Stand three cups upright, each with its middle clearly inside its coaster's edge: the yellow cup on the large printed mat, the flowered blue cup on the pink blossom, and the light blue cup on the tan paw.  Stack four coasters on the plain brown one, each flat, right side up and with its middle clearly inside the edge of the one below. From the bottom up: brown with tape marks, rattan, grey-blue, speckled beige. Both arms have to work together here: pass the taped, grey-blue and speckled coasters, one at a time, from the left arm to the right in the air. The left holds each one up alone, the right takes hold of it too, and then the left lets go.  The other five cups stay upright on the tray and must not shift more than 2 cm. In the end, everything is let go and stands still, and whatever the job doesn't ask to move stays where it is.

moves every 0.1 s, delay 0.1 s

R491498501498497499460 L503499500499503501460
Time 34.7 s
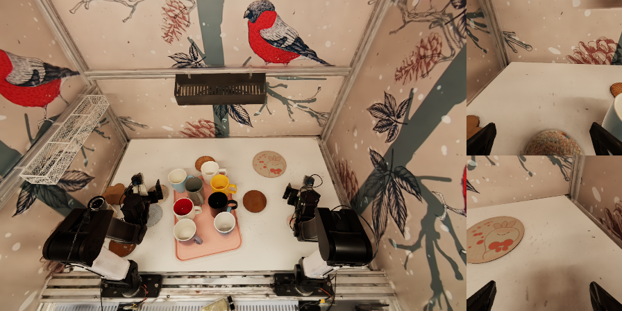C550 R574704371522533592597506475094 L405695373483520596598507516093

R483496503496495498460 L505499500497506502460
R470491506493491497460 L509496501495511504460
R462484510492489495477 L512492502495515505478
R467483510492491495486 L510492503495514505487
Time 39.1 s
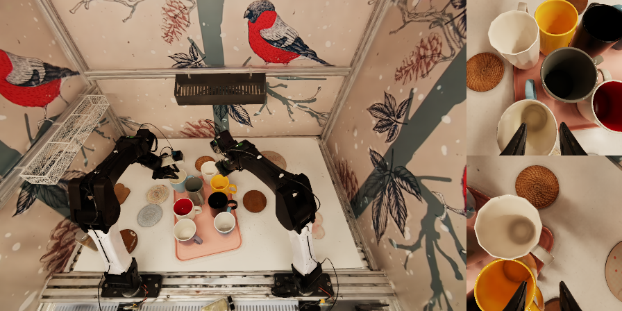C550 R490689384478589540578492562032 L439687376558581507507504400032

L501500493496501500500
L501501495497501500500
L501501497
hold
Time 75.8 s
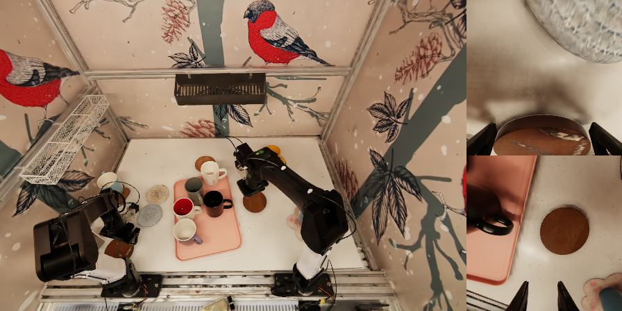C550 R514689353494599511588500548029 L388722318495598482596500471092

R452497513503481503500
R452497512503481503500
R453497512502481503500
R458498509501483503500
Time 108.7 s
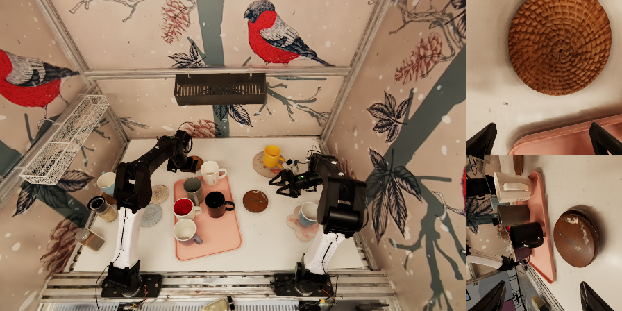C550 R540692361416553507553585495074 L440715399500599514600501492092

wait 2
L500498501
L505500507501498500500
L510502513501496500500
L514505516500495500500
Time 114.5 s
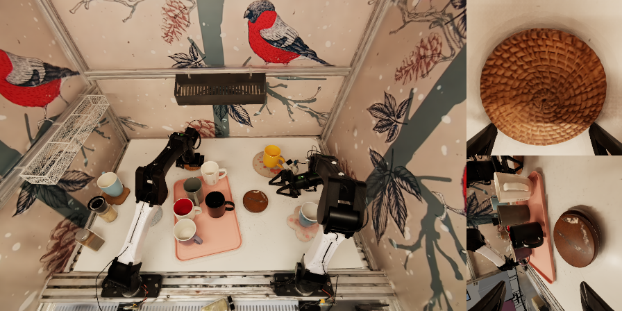C550 R540692361416553507553585495074 L445722411498599514600502499091

L501498501500501500495
L502498501500501500495
L502498500500501499507
L502498500
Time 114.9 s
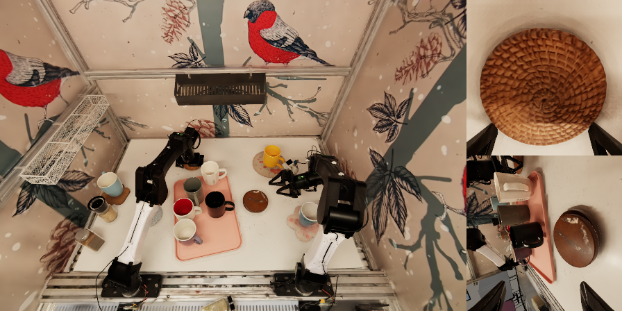C550 R540692361416553507553585495074 L445722412498599514600502499090

L502498500
L502498500
L502498500
L502498500
L502498500
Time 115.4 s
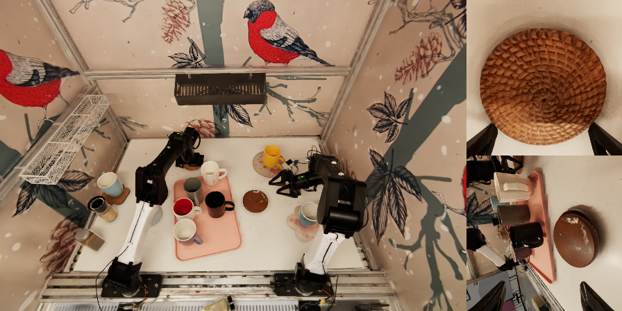C550 R540692361416553507553585495074 L445722411498599514600502499090

L501498501
L501498501
hold
hold
hold
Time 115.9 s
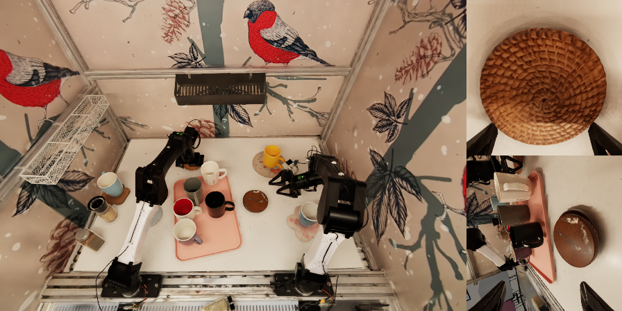C550 R540692361416553507553585495074 L446722411499599514600501499090

hold
L500496501502500500500
L500492501
L500488501503500500500
L500481501504500500500
R489498499500499500495 L500476501506500499500
R479497497501498501495 L500471501508500499500
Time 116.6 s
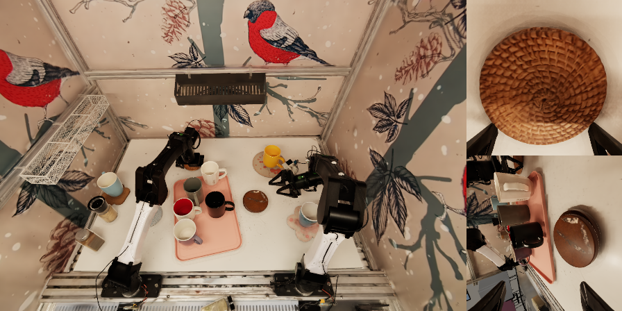C550 R540692361416553507553585494074 L445722411499599514600501498090

R467494496503497501493 L500467502510500498500
R457492496504496502493 L502463506512500498500
R455490499505496503493 L502461509513500498500
R455490501505497504493 L502461508513500498500
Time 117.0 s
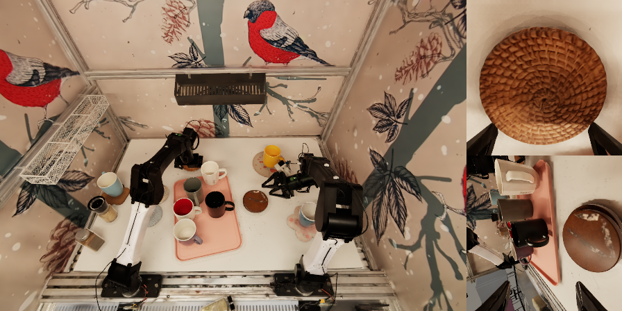C550 R530691357416554504554584498064 L445720409500599515600501498090

R456490502505498504493 L501463504512500498500
R455490502505498504493 L500463502511500498500
R467491505505499504493 L501466504511500498500
R466490506506499504493 L498467499511501498500
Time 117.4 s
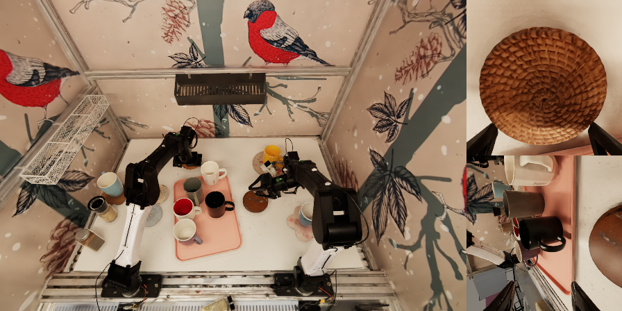C550 R516689355415552500552585503055 L445715408501598520600499498090

R463491505506499504493 L494469492511502498500
R456489503506498504493 L490469487511504497500
R465490504506498503493 L493468496512503497500
R467490507507499503493 L490466493514505496500
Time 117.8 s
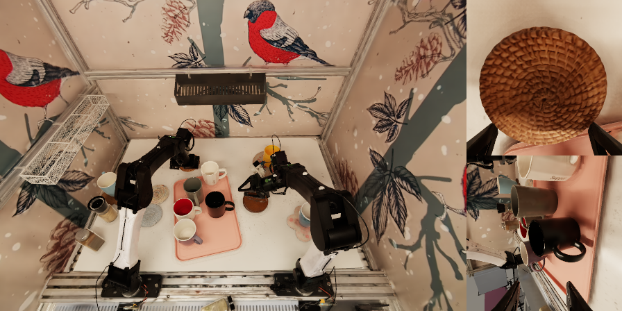C550 R505687353413550498549587508045 L442712403502598522600499497090

R466491507507499502493 L488469485514507496500
R459490505508498502495 L483471472513509495500
R464492504508498502500 L488469483513507495500
R465491508508500502500 L489468486515508495500
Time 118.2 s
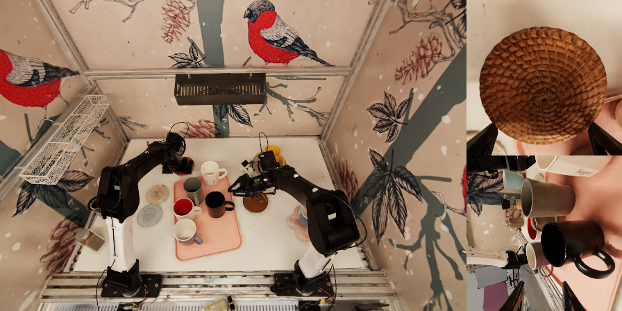C550 R494685351412548495547588512037 L436709393506596526600496492090

R464492510508501502500 L489472484515509495500
R458492509509500502500 L486476472513510496500
R462493509508499502500 L488476479512509496500
R461493512509500502500 L490475481514509496500
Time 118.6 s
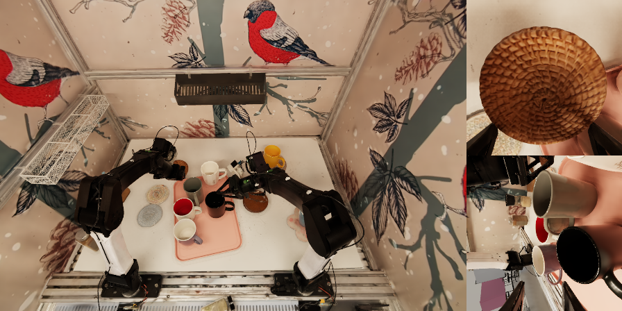C550 R484683349412546493545588516037 L430705384511594531599493485090

R458491515509500502500 L491478478514510496500
R452489514510500503500 L488481468513511496500
R459489513510500503500 L491481478512509496500
R459490513510500504500 L492481479513510496500
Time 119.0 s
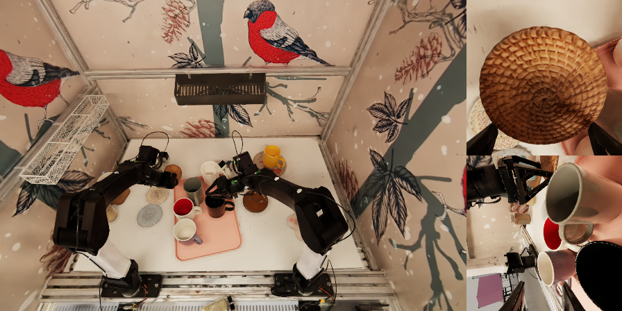C550 R473682348412546490543588521037 L425702374516592536597491478090

R457490514510500504500 L493484476513511496500
R450488514510500504500 L490488466512512496500
R457489511509500504500 L494487476511510497500
R457489511509500504500 L495487476512511496500
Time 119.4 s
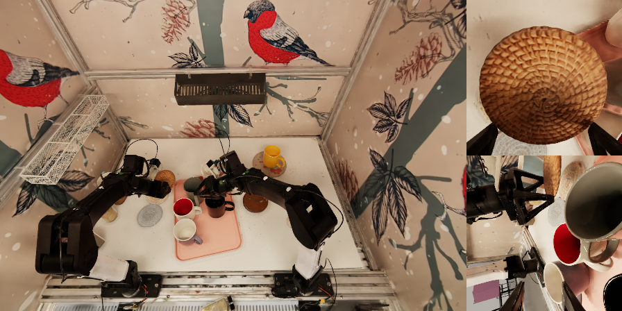C550 R462681347412545488541587526037 L420699364522589540595490471090

R456490512509501504500 L495491472511512496500
R449490512510500505500 L491494462511512496500
R457491509509500505500 L496492472510511497500
R460495509508501504500 L499493474509512497500
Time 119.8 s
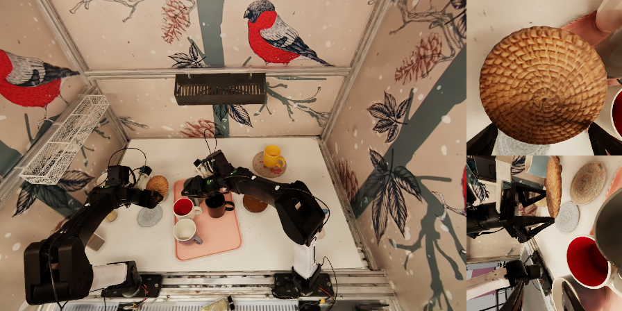C550 R451680346412545486539587530037 L415697355527585545593489464090

R464498511507503504500 L501496475508512497500
R464500513507503504500 L499499472507511496500
R465500510507503504500 L501498474506510497500
R469498510507503505500 L504497479506510497500
